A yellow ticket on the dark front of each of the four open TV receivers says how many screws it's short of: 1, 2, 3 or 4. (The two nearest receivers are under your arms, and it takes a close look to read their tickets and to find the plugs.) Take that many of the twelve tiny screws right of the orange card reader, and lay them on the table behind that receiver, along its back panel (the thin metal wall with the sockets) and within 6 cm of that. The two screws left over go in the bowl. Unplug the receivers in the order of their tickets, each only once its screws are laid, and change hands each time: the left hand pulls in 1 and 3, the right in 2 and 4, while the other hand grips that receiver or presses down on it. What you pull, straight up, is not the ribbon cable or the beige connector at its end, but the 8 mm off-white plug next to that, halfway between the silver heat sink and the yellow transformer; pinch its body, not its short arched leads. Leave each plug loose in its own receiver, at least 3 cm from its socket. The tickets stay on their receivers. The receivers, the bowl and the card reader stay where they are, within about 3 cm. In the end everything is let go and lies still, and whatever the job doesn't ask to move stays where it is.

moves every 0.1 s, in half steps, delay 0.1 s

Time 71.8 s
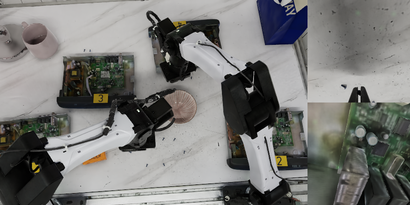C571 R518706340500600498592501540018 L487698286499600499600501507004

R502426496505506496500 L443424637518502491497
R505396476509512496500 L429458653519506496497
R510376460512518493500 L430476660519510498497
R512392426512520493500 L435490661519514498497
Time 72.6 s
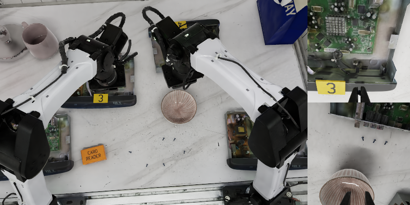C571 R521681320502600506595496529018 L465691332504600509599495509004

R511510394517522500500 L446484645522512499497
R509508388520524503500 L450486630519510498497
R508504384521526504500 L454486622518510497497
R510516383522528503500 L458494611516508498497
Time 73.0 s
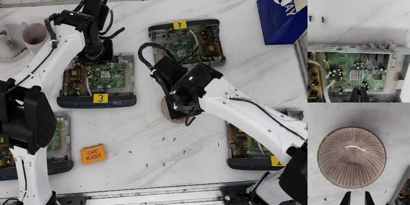C571 R522681299503599513597494523018 L455691352504599515600495507004

R512528386522532503500 L461502601516508498497
R513556410521532504500 L469518583514506499497
R511576437520534507500 L477528567514506499497
R507590472522534509500 L489536548514506499497
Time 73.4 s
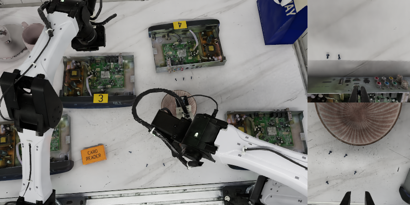C571 R524687279503598520599494516018 L449696364504599516600495505004

R500594493521530512500 L497540542520504500497
R492576509520524513500 L500534540522504499497
R488560517517518512500 L501528539522502499497
R487542520513512508500 L502508536520500497497
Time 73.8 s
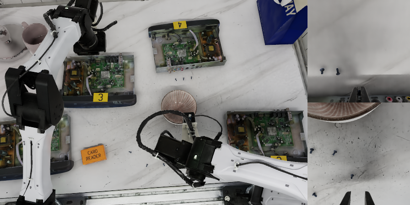C571 R525698276501597525600498504018 L449706365504598517600496503004

R494534515512508503500 L501502532518500497497
R500524510510506500500 L499498526513500498497
R506522508508504497500 L498496521512500499497
R509518506506502495500 L497494520512500499497
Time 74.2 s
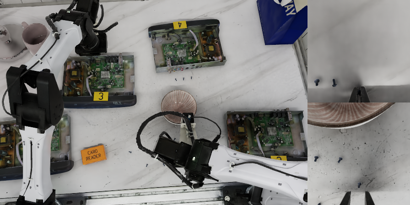C571 R523700278498596528600502501018 L449707366505598520600495503004

R512518506505502494500 L497494520512500499497
R514520505504502492500 L497492520512500499497
R515520504504502492500 L498490517510500500497
R512516503502502493500 L498490517510500500497
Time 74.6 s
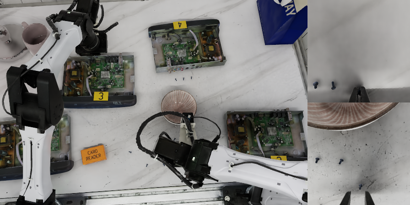C571 R524702278499596529600501501018 L449708367505598521600494502004

R507508502 L496488515509500498497
L497488512507500500497
L497488510
L497490510
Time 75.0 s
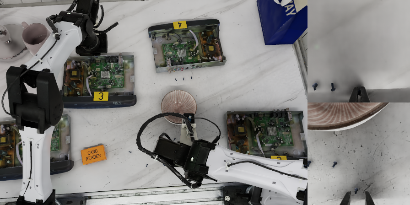C571 R524703278501595530600499500018 L449708367505597522600494502004

L497490510
L497490510
L499490508
L502490506
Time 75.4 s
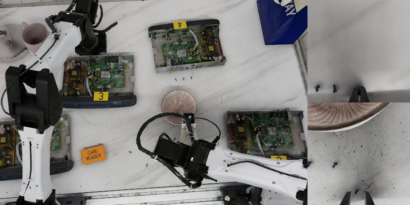C571 R524703278501595530600499500018 L448708368505597523600494502004

L505490504
L504490502
L505490504
L504492502
L502490503
L502492503
L501492504
L501492504
L500492503
L501494502
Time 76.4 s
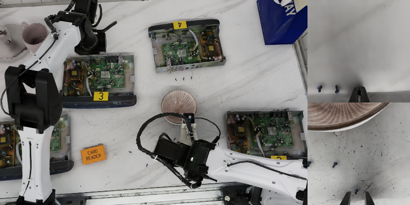C571 R524703278501595530600499500018 L448707368505597524600494502004

hold
hold
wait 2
R499508498 L500500500500500500515
R498512497 L500500500500500500515
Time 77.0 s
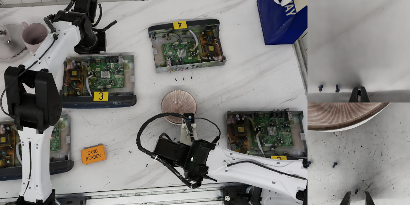C571 R524703278501595530600499500018 L448707369505597524600494502006

R496518495 L500500500499500498512
R498518497
R497516500
R496514501 L502504496
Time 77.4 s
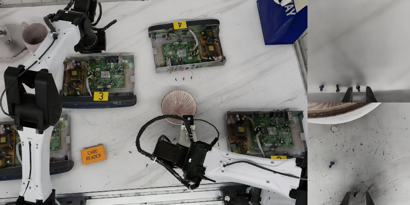C571 R525706278502596529600498501018 L448706369505597525600494502018

R496512501 L501506494
R496508501 L501506494
R496504501 L502506496
L502506496
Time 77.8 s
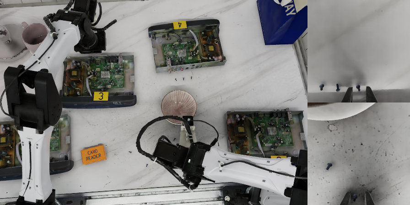C571 R525707278502596529600498501018 L448706369505597525600494502018

L500506497
L500506497
L500504497
L500504497
L500504497
